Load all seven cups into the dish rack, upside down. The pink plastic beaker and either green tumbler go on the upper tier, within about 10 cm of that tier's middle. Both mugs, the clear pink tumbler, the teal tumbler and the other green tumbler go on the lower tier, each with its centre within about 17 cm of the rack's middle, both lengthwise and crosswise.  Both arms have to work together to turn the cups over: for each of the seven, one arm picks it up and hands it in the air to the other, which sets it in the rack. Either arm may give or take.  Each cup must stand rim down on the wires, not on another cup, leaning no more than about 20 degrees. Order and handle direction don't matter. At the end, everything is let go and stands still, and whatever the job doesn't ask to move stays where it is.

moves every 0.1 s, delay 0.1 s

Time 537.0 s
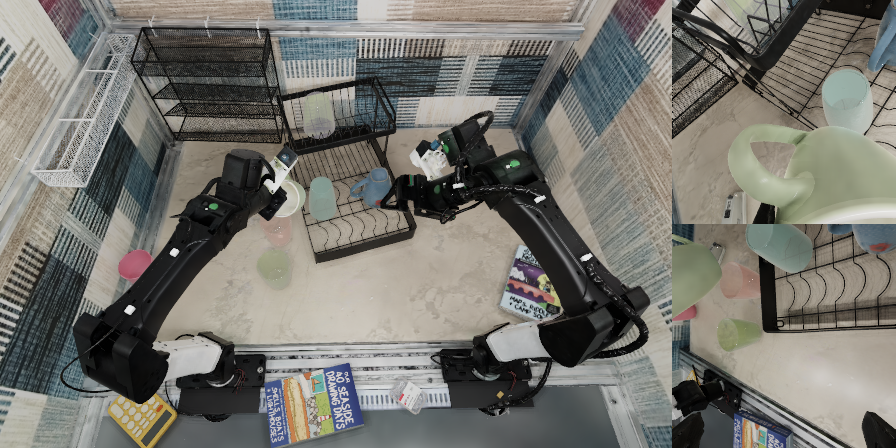C559 R527661354441578522581557515093 L461667375521563575574540446009

R489503494484504504500 L516497481518519513492
R489503493484504504500 L516495484520519513492
R489502493484503505500 L517495485520519513492
R489501492484503505500 L518495485521519514492
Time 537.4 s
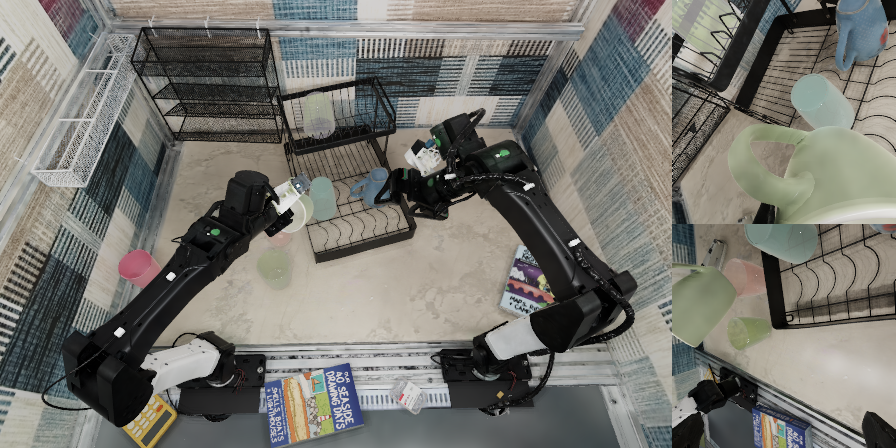C559 R524662355439578515579561505093 L467668368531555577556555438009

R489501492483503504500 L518495485522519514492
R490501492483504504500 L517496485522518513492
R490501492483504504500 L516496485523517513492
R490502491483504504500 L516495485523517512492
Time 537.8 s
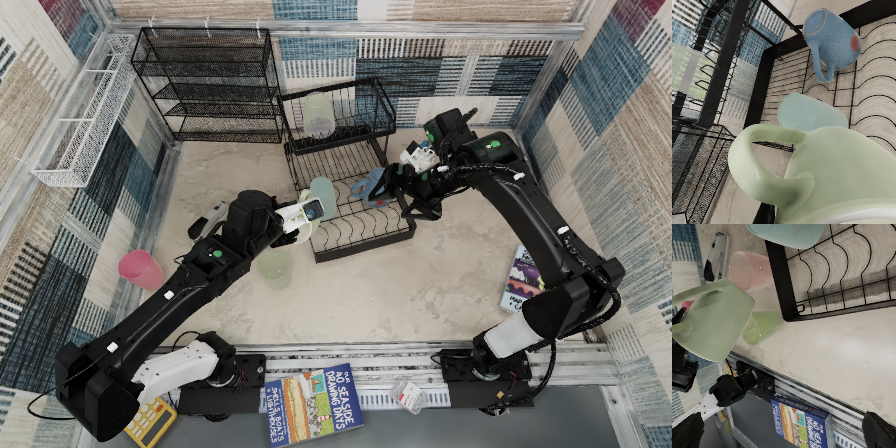C559 R521662355436576507576564495093 L473669363540547579536571440009

R490502492483503504500 L516494485524517512492
R490502492482503504500 L515494486525517511492
R490502492482503504500 L516493486525517511492
R491501491482503504500 L516494485526517510492
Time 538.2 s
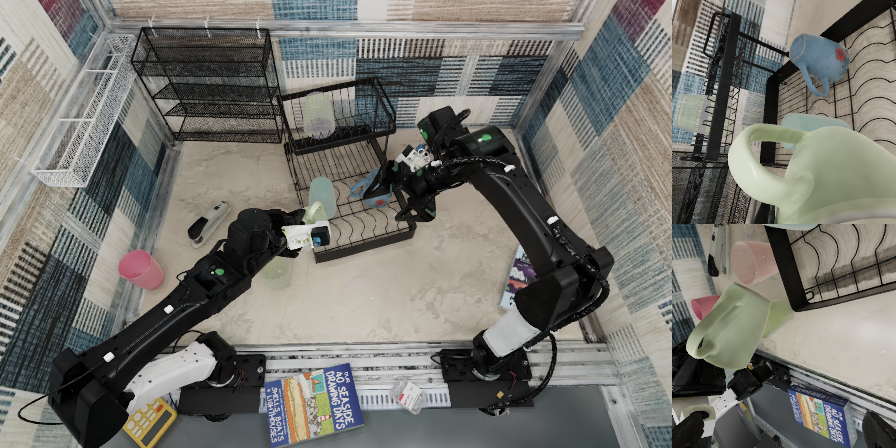C559 R518662355433574498573566482093 L478671357550536579515586451009

R492501491482504504500 L516492484526517510492
R492501491482504504500 L516492483527517509492
R492501492482504504500 L516490482528517509492
R492502493482504504500 L516489482528517508492
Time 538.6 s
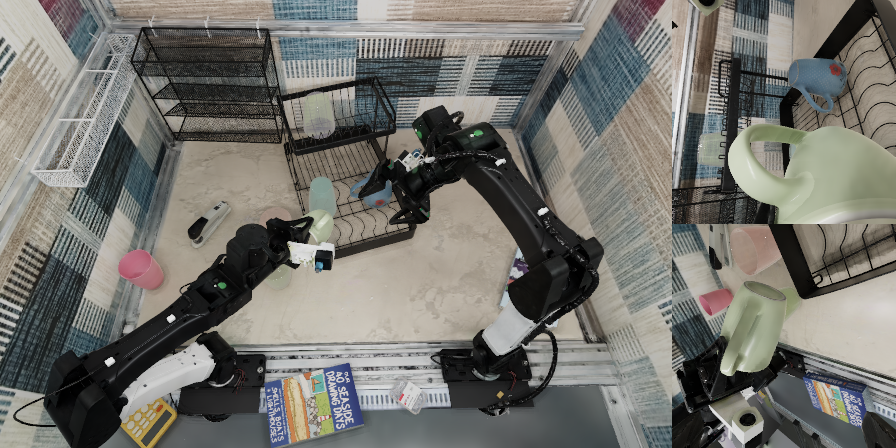C559 R515663354430571492570566472093 L482672353559528576501594465009

R492502493482504504500 L517487479529516507492
R492503493482504504500 L518485477529516507492
R492503492485503503500 L518482476525513504492
R493503493487502503500 L515481479521509502492
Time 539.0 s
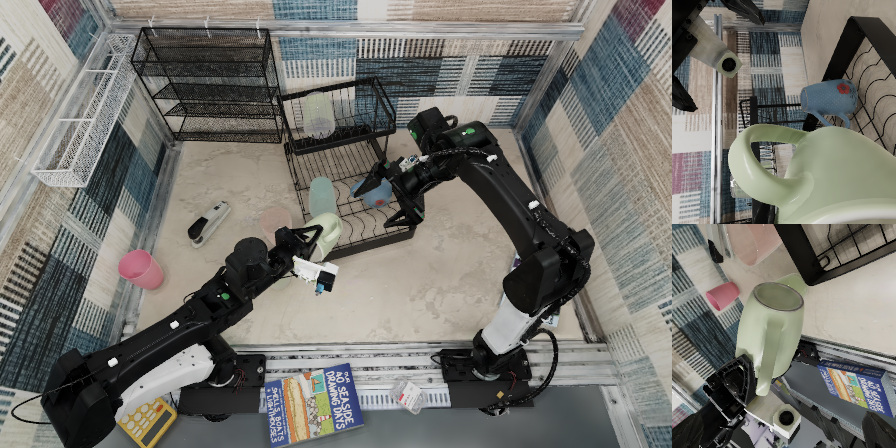C559 R513663354427566485566565462093 L487671348569517570489598487009

R494504493490502502500 L511481483516506500492
R494505493491501501500 L507485487513503500492
R494507493492501501500 L503490491510500500492
R495508493492500501500 L502491492509499500492
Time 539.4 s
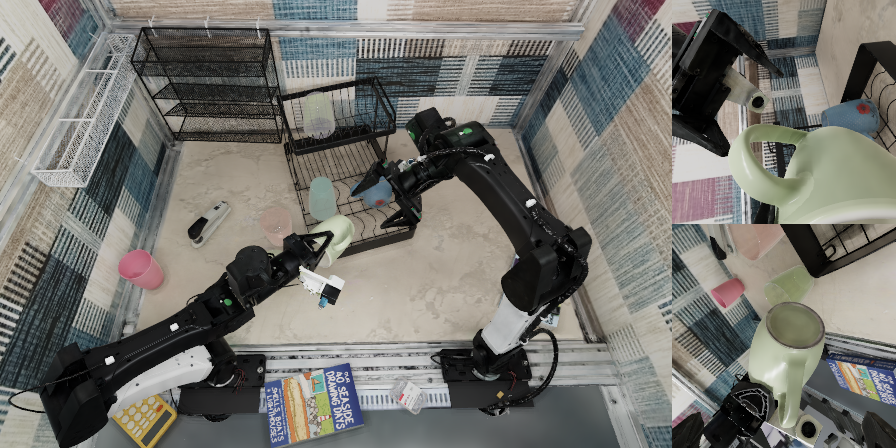C559 R511663354425564483564564457093 L492667342576510565486599500009

R495509493492500500500 L501491493508499500492
R495508494493500500500 L500491494508499499492
R495509493493500500500 L500490494508499499492
R496509494493500500500 L499490495507499498492
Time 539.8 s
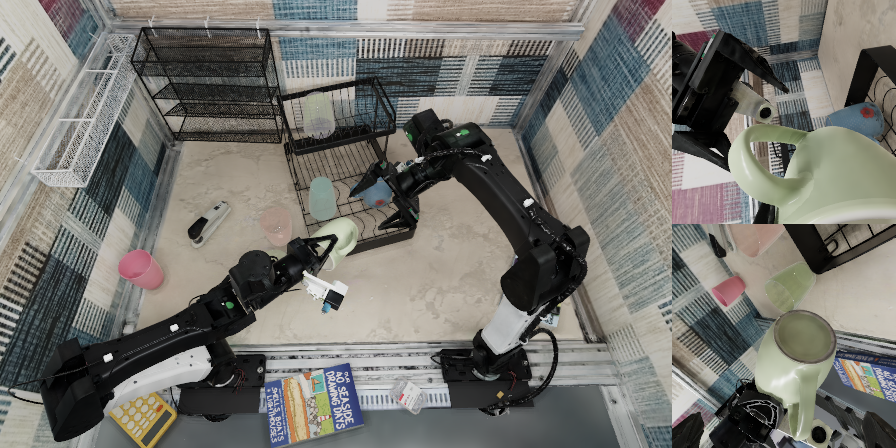C559 R510663353424563482563564455093 L494667340576510564485599504009

R498508494493500500500 L498491497506499498492
R498507494494500500500 L496491499506499498492
R499507494494500499500 L496491499505499498492
R499507494494500499500 L496492499505499497492
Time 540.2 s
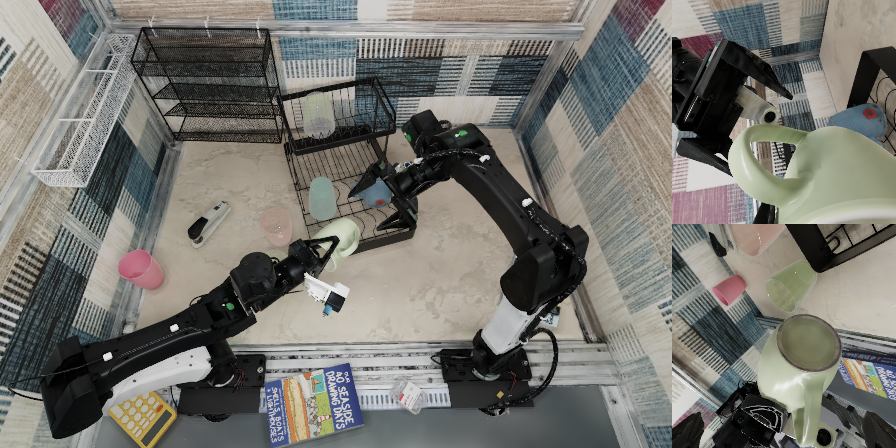C559 R509664353424562481563563454093 L495667339577509564484599505009

R499506495495500499500 L496491500505499497492
R500504496496500499500 L497494500504499498492
R500502497 L498498500
R501501498 L499503500
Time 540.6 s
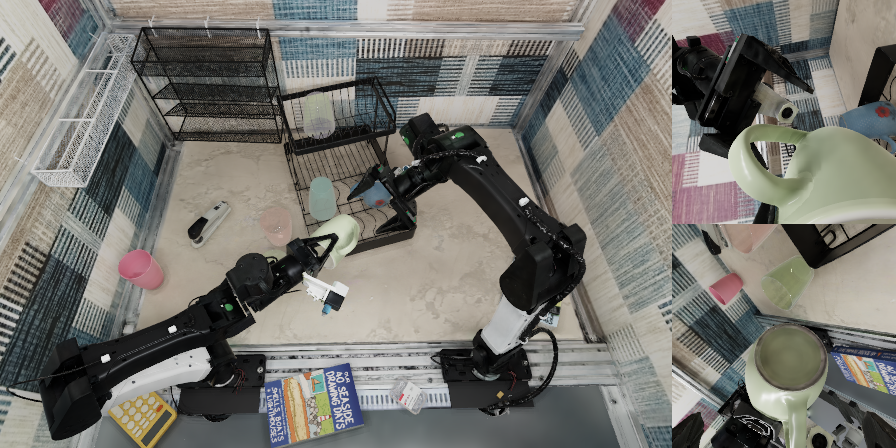C559 R509665352424562479563561452093 L494663339577504564487599509009

R501501498 L499505500
L500504500
hold
hold
